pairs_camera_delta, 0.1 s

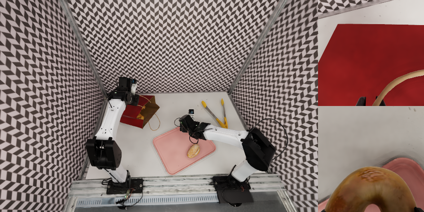R 200 127 901, 5 -9 99, 100 4 -5, 77. L -160 -41 823, 7 -1 100, 98 20 -6, 8. Camera 881, 0 -62 -78

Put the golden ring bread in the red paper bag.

R: position x=+0 y=+0 z=+0 rotation rx=+0.2 ry=+0.3 rz=+0.3 grip=-4 | L: position x=+0 y=+0 z=+0 rotation rx=+0.1 ry=+0.0 rz=+0.0 grip=-1
